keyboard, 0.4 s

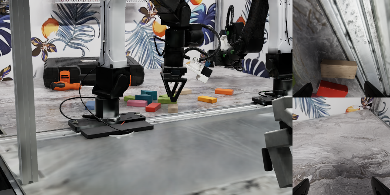R 285 293 1833, -30 42 86, 95 10 29, 91. L 78 310 1358, -3 100 -3, 7 -3 -100, 76. Camera 360, 0 23 97, 100 0 0

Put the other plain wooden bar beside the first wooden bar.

L> a1 f13
